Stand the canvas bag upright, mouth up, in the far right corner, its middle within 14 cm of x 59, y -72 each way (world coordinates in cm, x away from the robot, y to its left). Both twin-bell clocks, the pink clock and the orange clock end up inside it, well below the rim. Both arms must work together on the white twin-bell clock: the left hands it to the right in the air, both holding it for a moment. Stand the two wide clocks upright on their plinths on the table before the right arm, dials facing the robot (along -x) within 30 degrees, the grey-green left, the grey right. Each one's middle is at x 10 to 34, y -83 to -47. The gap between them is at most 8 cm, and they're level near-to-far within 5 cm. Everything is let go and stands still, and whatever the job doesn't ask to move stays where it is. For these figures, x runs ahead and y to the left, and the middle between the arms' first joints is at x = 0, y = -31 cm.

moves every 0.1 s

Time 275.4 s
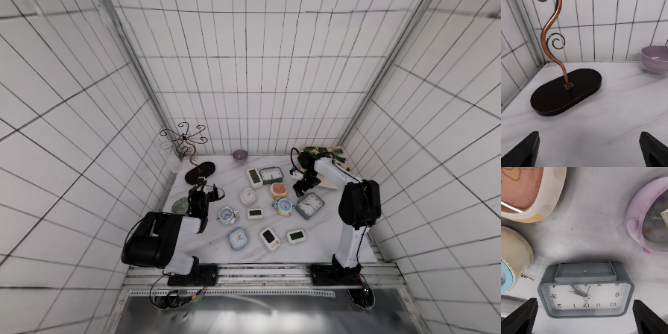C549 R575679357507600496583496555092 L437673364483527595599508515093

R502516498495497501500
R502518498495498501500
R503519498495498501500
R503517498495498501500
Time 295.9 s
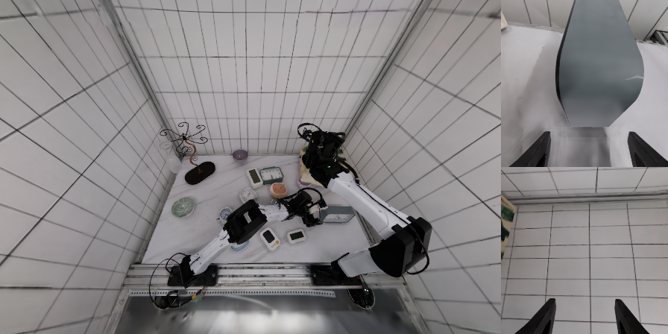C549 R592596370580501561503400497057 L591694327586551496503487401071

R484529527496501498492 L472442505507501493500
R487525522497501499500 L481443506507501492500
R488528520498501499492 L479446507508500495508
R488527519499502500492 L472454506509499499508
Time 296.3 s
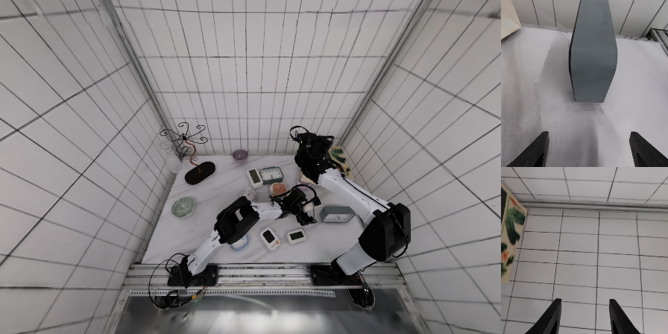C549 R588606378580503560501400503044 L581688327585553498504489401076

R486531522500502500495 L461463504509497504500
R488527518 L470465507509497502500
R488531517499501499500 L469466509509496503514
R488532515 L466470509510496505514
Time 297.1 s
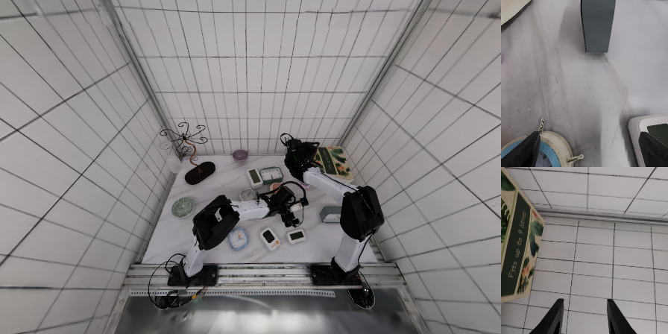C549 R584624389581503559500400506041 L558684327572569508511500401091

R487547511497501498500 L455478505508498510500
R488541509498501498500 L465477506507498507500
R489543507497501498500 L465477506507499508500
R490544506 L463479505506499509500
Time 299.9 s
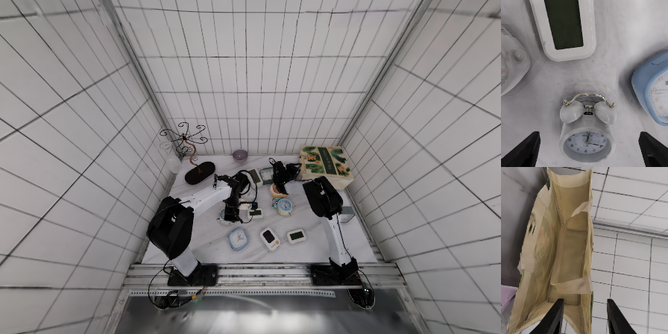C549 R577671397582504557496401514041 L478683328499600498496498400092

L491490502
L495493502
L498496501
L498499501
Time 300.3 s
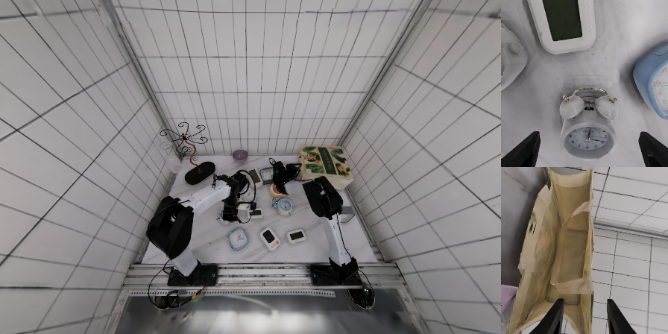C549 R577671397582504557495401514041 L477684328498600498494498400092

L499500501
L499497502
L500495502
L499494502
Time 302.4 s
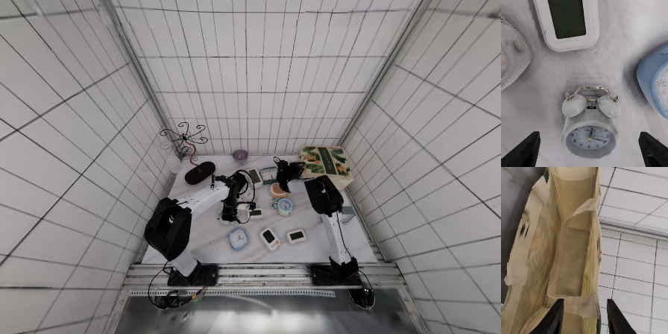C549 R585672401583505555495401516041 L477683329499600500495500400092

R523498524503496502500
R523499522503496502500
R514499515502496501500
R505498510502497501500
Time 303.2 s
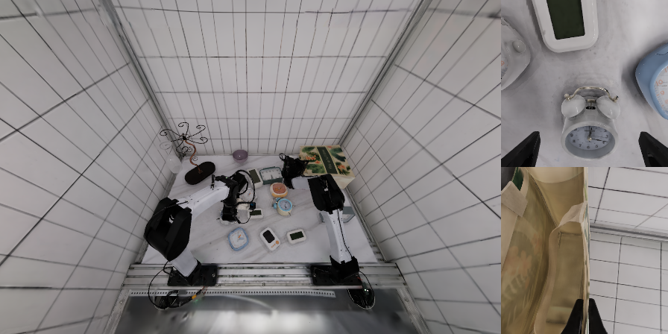C549 R591671408582504557497401511006 L477683329499600500495500400092

R500505499498498499495
R500505499498499499495
R506498497498498502495
R512492495498497506495
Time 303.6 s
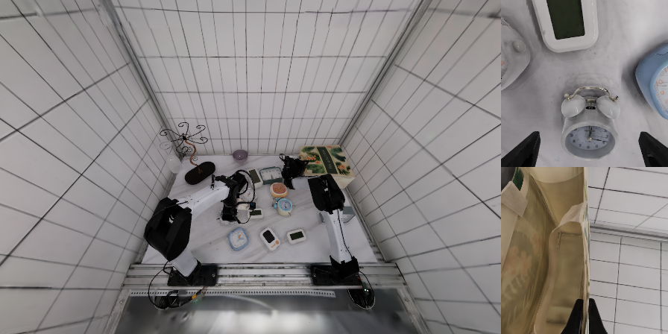C549 R591671408582504557497401511006 L477683329499600500495500400092

R523492488498492505495
R531492483498489504495
R533498479499487500495
R533502479500487497495
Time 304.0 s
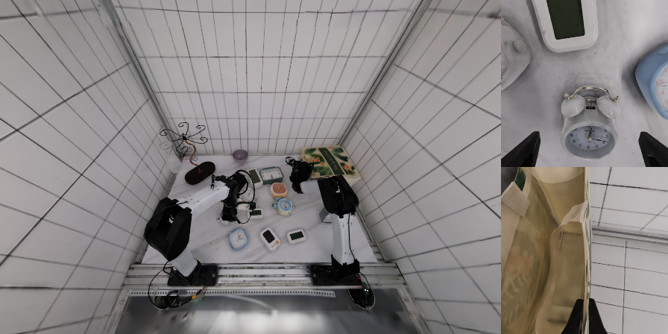C549 R598670402574509566501401513006 L477683329499600500495500400092

R522505475500490494495
R511507469500493493495
R503505462499495495495
R499502456498496496495
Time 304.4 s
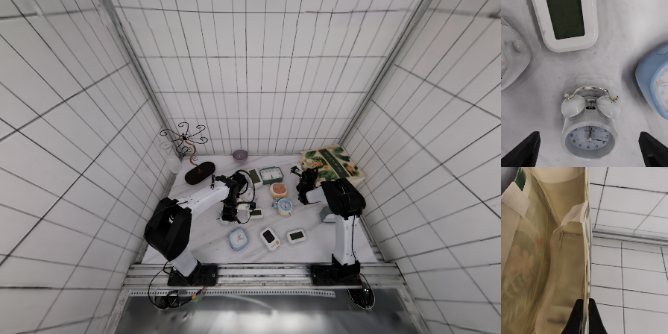C549 R601672393564504577495401509006 L477683329499600500495500400092

R500501466497498498495
R501501468497499498495
R500501471497499498495
R500501468497499498495
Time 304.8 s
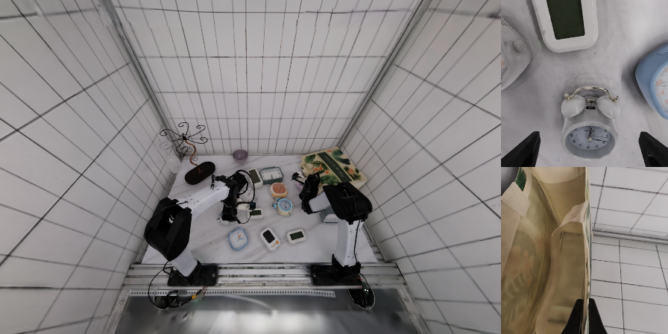C549 R600672384560504580494401509006 L477683329499600500495500400092

R502501476497501498495
R502500481497501498495
R501500483497501498495
R501500482497501498495
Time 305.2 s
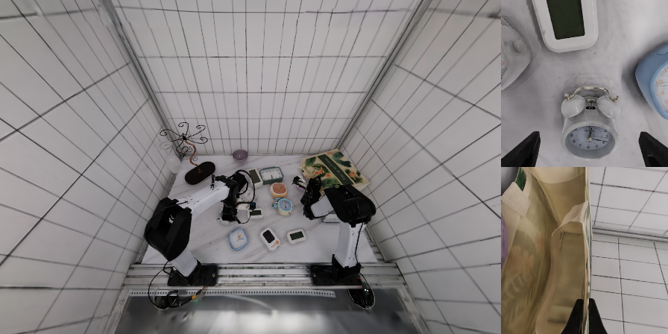C549 R599672377558504582494401509006 L477683329499600500495500400092

R500500484497501498495
R500500486497501498495
R500500487497501498495
R499500487497500498495
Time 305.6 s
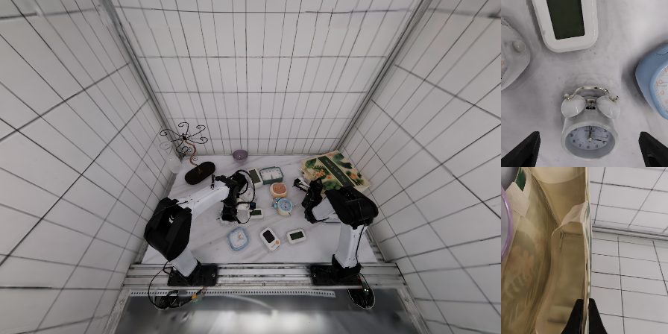C549 R599672374557504582494401509006 L477683329499600500495500400092

R498500488497500498495
R498500490497500498495
R498500494497500498495
R499500496497501498495
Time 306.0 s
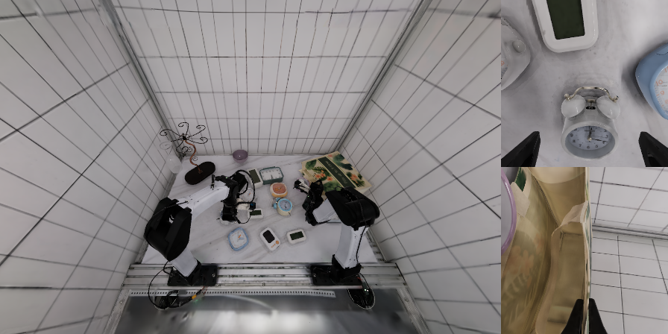C549 R599672371556504582494401509006 L477683329499600500495500400092

R499500497497501498535
R498500497497501498535
R498498498499501499525
R499490500503501501500
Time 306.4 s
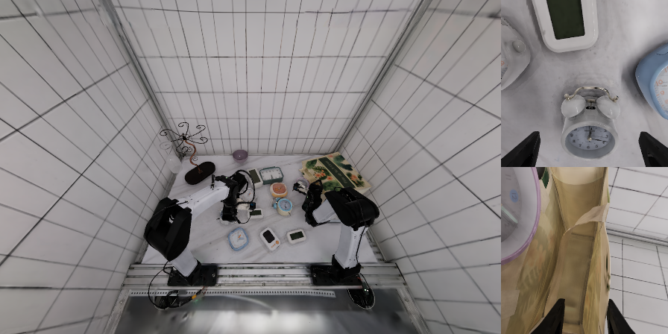C549 R599675370556508582490402516040 L477683329499600500495500400092

R501487501505501502500
R501488501505501502500
R501491501505501502500
R501495501504501502500
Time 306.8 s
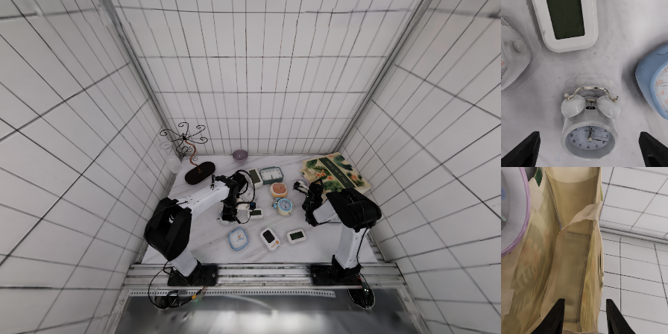C549 R599673370557507582491401514040 L477683329499600500495500400092

R500495501503500502500
R500496502503500502500
R500497502
R500497502
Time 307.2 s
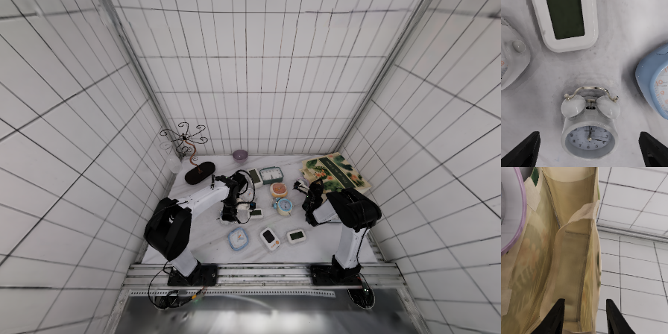C549 R599673370557506582491401513040 L477683329499600500495500400092

R500498501
R500499501
hold
hold
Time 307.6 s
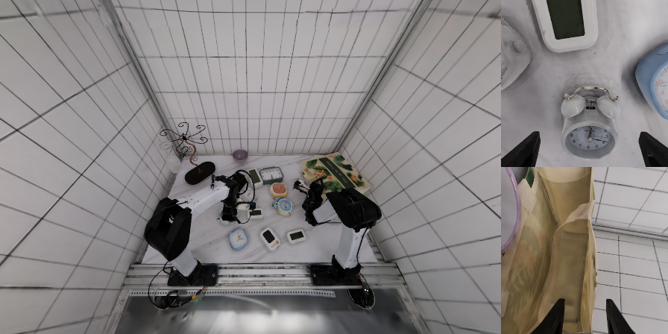C549 R599672371557505582493401511040 L477683329499600500495500400092

hold
R491500488499498500500
R483499476498496501500
R480499470497495501500
R482501478492493505515
R486507489486493508515
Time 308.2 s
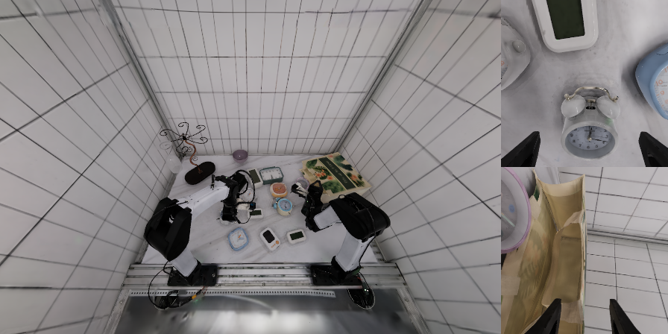C549 R593668365551507586496401510050 L477683329499600500495500400092

R487515496480491511521
R483525499475488511513
R480533501472486511520
R480536500471485511513
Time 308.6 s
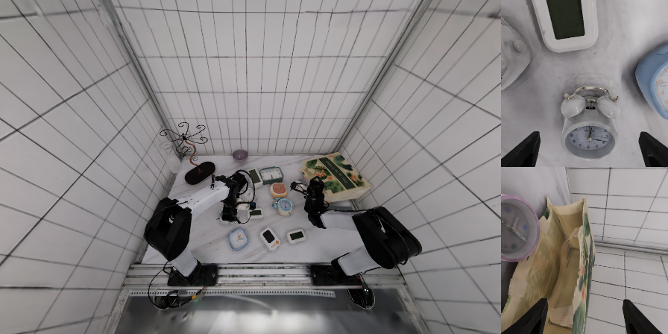C549 R588666366542521588506402520073 L477683329499600500495500400092

R480535498470485512520
R482532497471485513514
R482529496472486513508
R481528494472485513500
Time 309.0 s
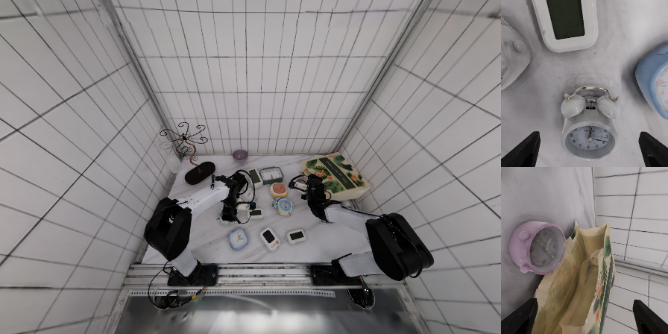C549 R583669368526543587514410541093 L477683329499600500495500400092

R480528493472485514500
R480525492473485514500
R479524491473485514500
R478525490473485514500
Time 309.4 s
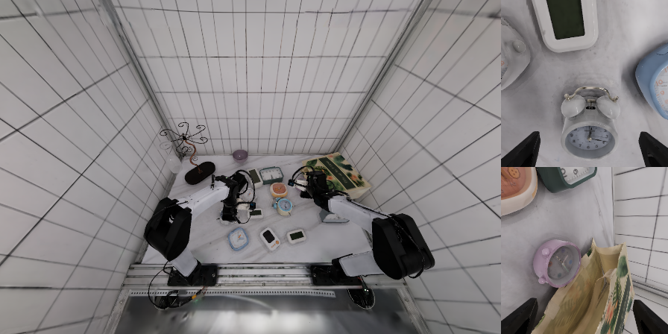C549 R577671370506562578519423560093 L477683329499600500495500400092

R478528489472484514500
R479530488471484515500
R479529487471484515500
R477527486471484515500
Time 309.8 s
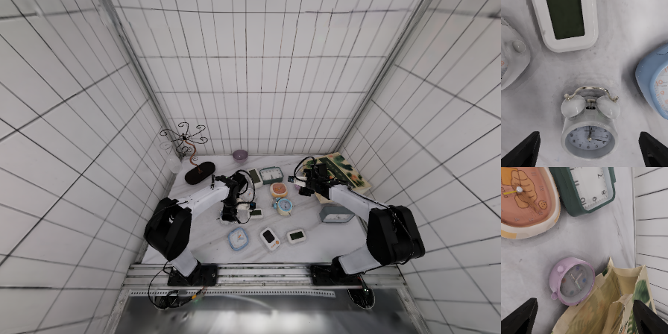C549 R573673372488576564522439576093 L477683329499600500495500400092

R476525485472483515500
R476524483472482515500
R477524482472482515500
R478522481472482515500
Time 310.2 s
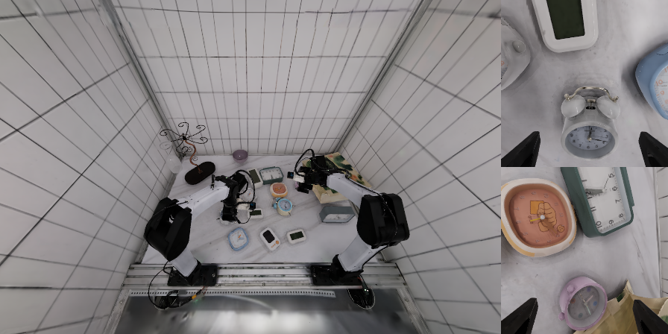C549 R567676375470583547518457588093 L477683329499600500495500400092

R477521480472482515500
R477520478472482516500
R477519477472483517500
R478518476471483517500
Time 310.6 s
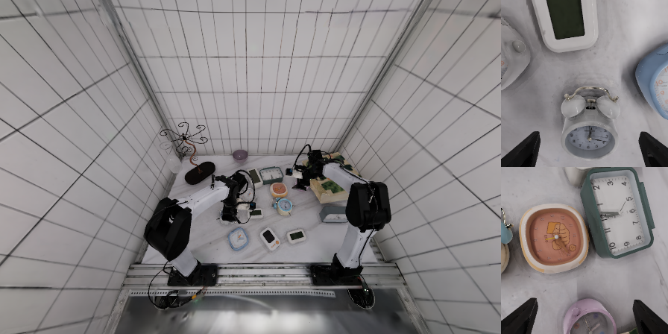C549 R561679376454585526510476596093 L477683329499600500495500400092

R480518475473485516500
R483518474475486514500
R486517472478489513500
R490516473482492510500
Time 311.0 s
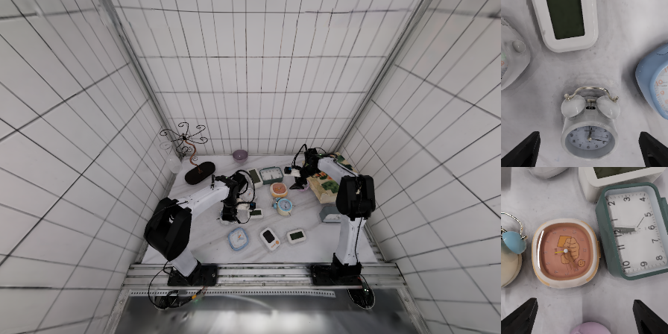C549 R557682376444582509501490599093 L477683329499600500495500400092

R494515475485494507500
R496514478488496506500
R497516481490497505500
R497516483490497505500
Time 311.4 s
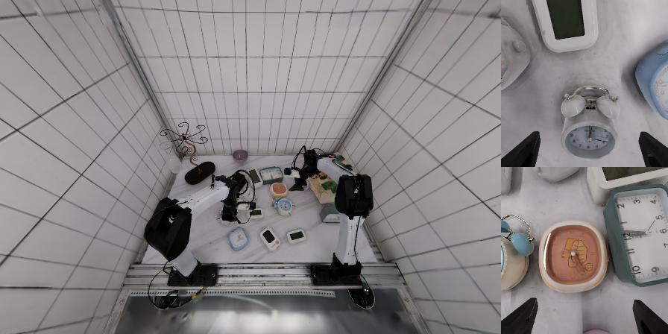C549 R556683375442581505499493600093 L477683329499600500495500400092

R497516483490498504500
R498515482490498504500
R498514482490498504500
R498513482490498504500
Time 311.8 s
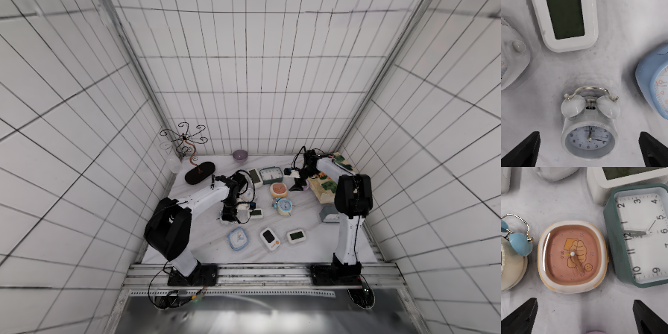C549 R556684375442581505499493600093 L477683329499600500495500400092

R498513482490498504500
R499512482491498503500
R499508485493499502500
R499503491495499501500
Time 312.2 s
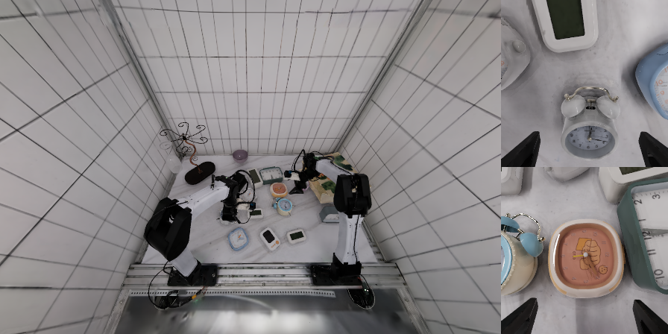C549 R556687371440580499498500600093 L477683329499600500495500400092

R499499497
hold
R500497503
R500496504
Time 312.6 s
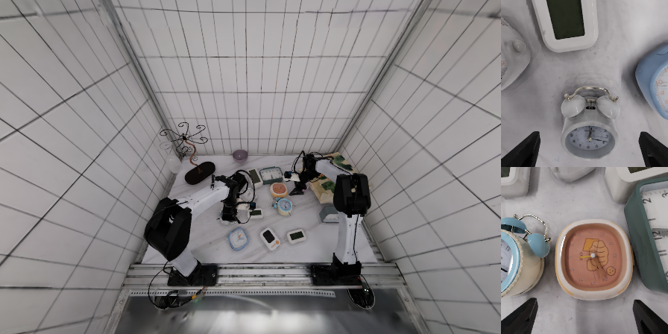C549 R556688370439579496497503600093 L477683329499600500495500400092

R500497505
R500498503
R500499502
hold
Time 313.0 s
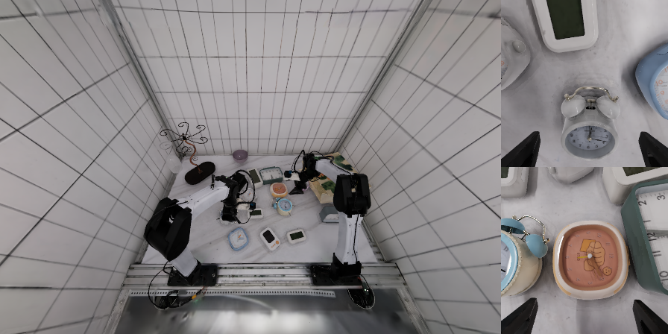C549 R556687370439579497497502600093 L477683329499600500495500400092

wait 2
R500504501501501500500
R500508501
R500512501501502500500
R499515499
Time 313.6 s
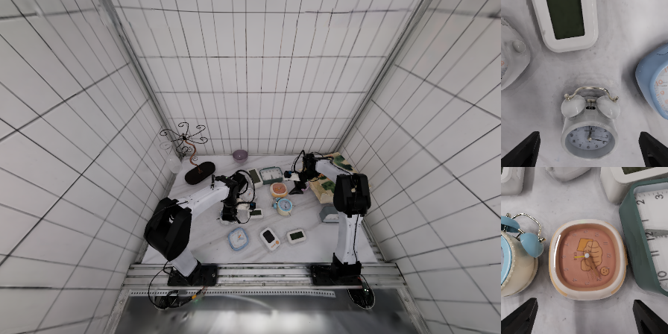C549 R556689371439579498497500600093 L477683329499600500495500400092

R499516499499503500500
R499512499499503500500
R499513499498504500500
R499514498498504500500
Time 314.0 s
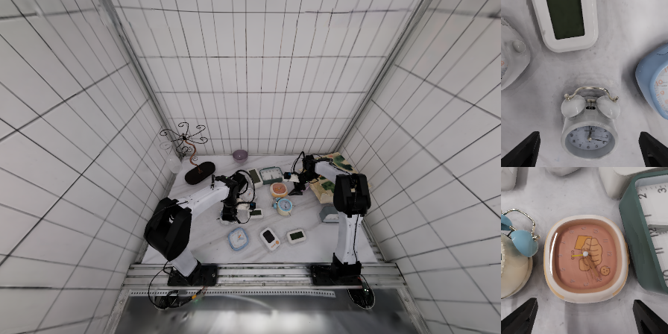C549 R556691371439579500499499600093 L477683329499600500495500400092

R498515498498503500500
R498516498498503500500
R498516499498503500500
R499517498498503500500
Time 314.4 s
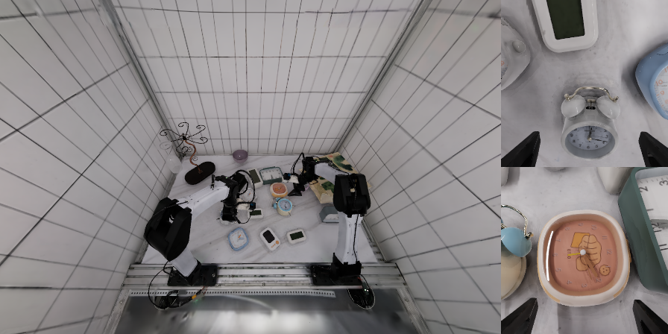C549 R556693372439579501501499600093 L477683329499600500495500400092

R499515497498503500500
R499512497498502499500
R498509497
R499507497
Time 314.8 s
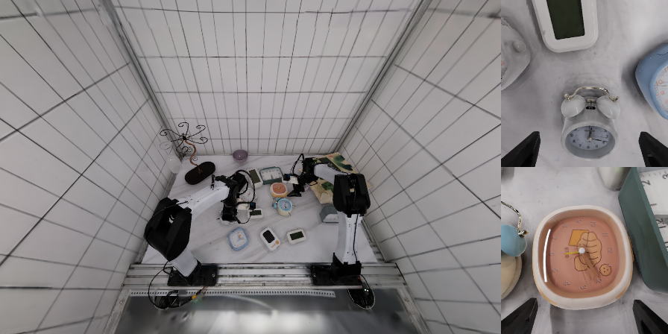C549 R556695372439579502502499600093 L477683329499600500495500400092

R500507497498502499500
R500507496497502499500
R500506497497502499500
R500504498
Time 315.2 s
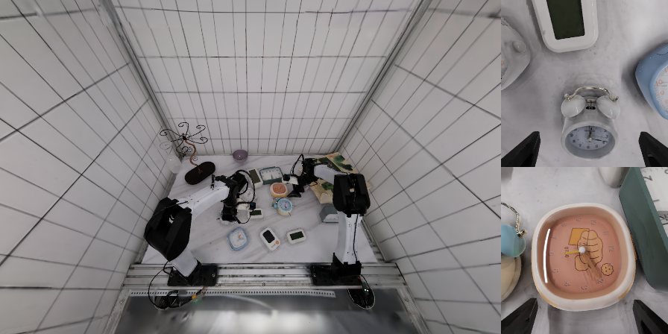C549 R556696371439579502504500600093 L477683329499600500495500400092

R500503499
R501503499
R500502499
hold
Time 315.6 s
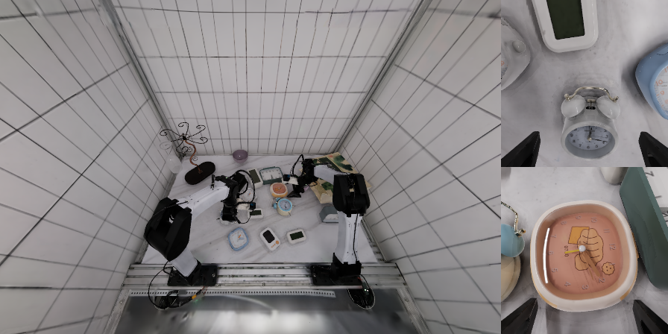C549 R556697371439579502504501600093 L477683329499600500495500400092

hold
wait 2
R495500500
R491500500
R488500500
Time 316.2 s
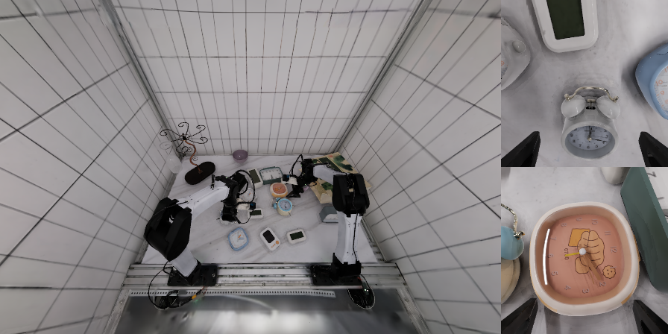C549 R554697371439580501504501600093 L477683329499600500495500400092

R490500500
R491500501
R493500501
R492499501
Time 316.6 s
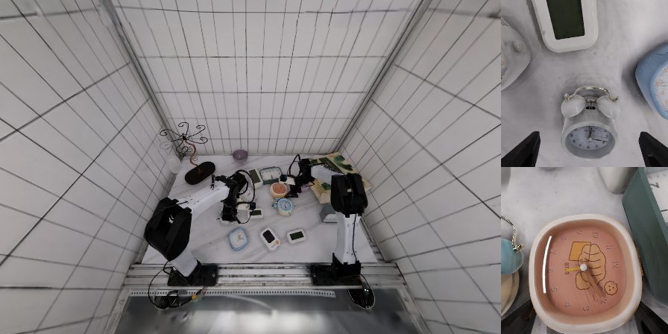C549 R552697371439580501504501600093 L477683329499600500495500400092

R491499501
R491499501
R494499501501500501495
R496499501501500501495
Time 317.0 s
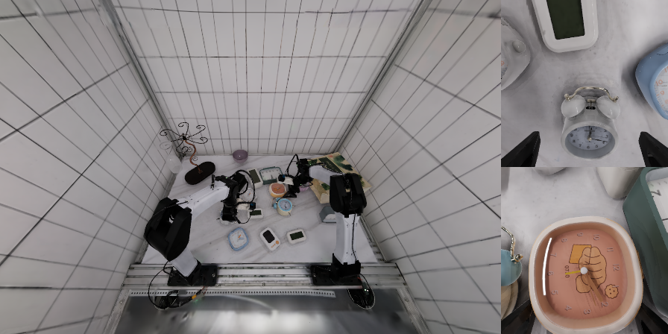C549 R549697371440580501504501600093 L477683329499600500495500400092

R498499501501500501495
R499499501501500501506
hold
hold
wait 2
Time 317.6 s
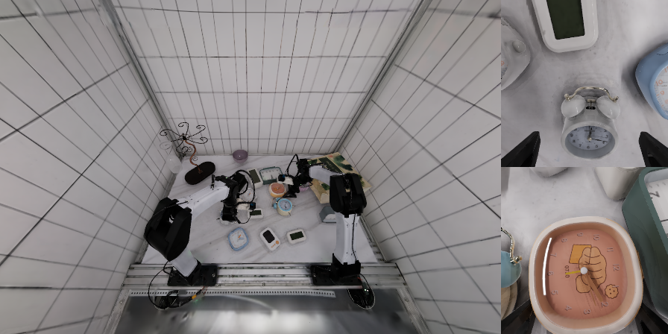C549 R549697371439579502504501600092 L477683329499600500495500400092

hold
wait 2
R502477500
R504455500
R506434500501501499500
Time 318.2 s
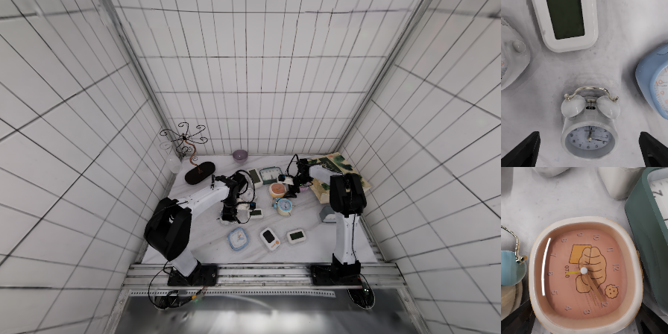C549 R550696370440580499504504600092 L477683329499600500495500400092

R506415503503504500500
R504426503505503501500
R503445501505510501500
R503469499503518501500
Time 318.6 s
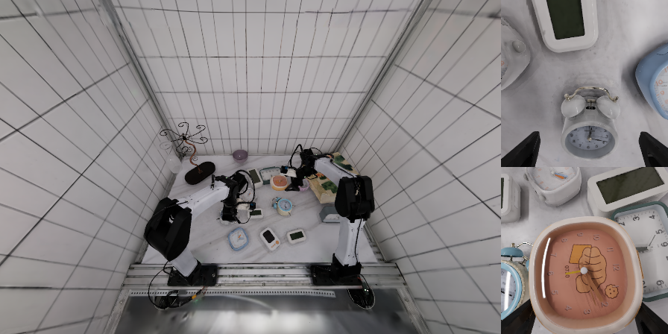C549 R550679372440580505506499600092 L477683329499600500495500400092

R504481500502524500500
R504480508506527500500
R501474516510528501500
R499471519512529501500
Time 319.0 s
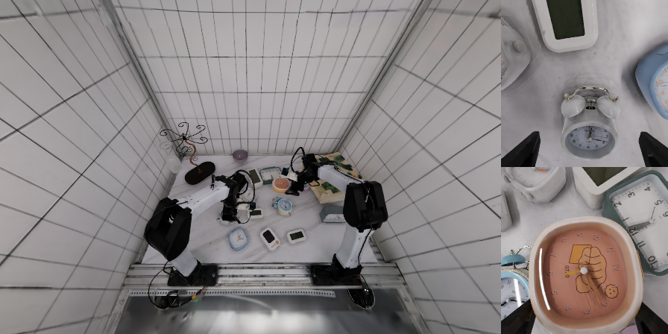C549 R552681367445583515529502596092 L477683329499600500495500400092

R499471521513530501500
R501472522513530501500
R502473523514531501500
R503473524514531501500
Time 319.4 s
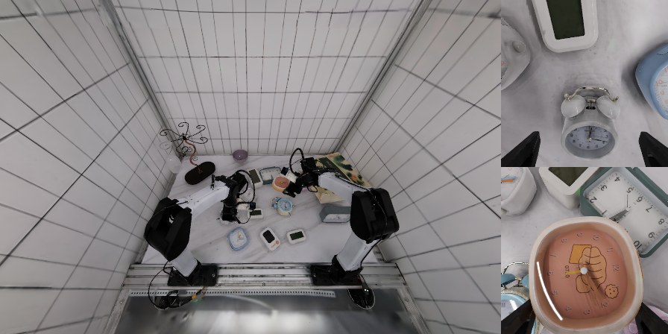C549 R552680367455583532553497585092 L477683329499600500495500400092

R504472524515531501500
R504470525515531501500
R506469524516531501500
R506469524516532501500
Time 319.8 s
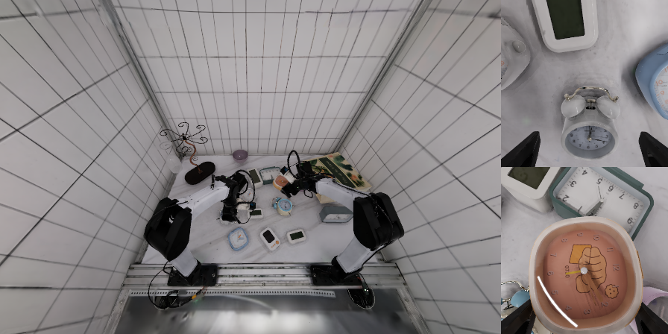C549 R553681368471583547575490565092 L477683329499600500495500400092

R507469523516532501500
R507469523516532502500
R508468523517533502500
R509468522517533502500
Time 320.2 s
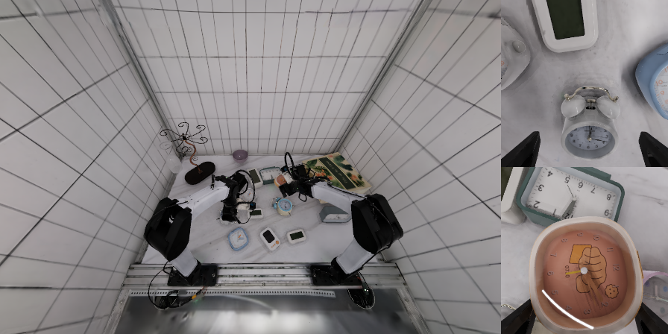C549 R553681369485582556587485546092 L477683329499600500495500400092

R509468522517533501500
R510470521517533501500
R510472521517533501500
R510475522516534501500
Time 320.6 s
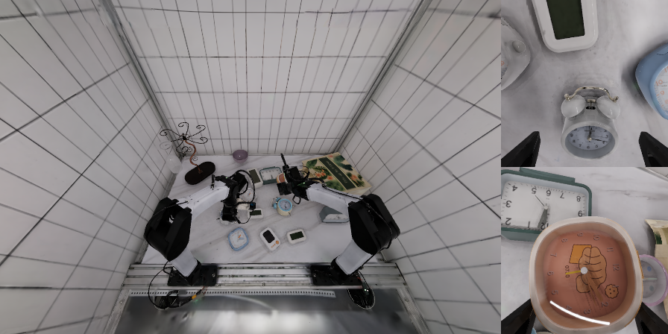C549 R555680370506577563596479517092 L477683329499600500495500400092

R510476522516534501500
R511476520515534500500
R512476517515534500500
R512478516514534499500
